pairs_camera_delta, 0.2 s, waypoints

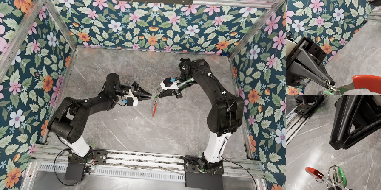R 95 2 753, -81 49 31, -35 -84 41, 1. L 28 7 734, 97 22 -6, -17 89 41, 13. Camera 884, 0 -41 -91

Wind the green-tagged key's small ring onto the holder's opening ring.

R: position x=+0 y=-1 z=-2 rotation rx=+1.3 ry=+1.9 rz=+2.0 grip=-1 | L: position x=+2 y=+0 z=+1 rotation rx=+6.6 ry=-7.5 rz=-9.6 grip=-1
